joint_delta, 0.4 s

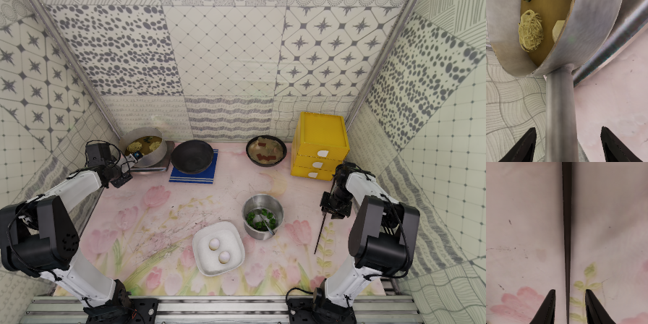R joints -18 103 71 -59 0 9, 301 -398 51, -3 1 -100, -45 -89 1, 30. L joints 13 103 71 -15 -8 64, 463 443 117, 62 28 -73, -49 -59 -64, 65. Camera -46 -58 800, 63 -1 -78, 0 -100 1

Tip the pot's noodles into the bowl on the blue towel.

R503514459563500503499 L504548521543502500494
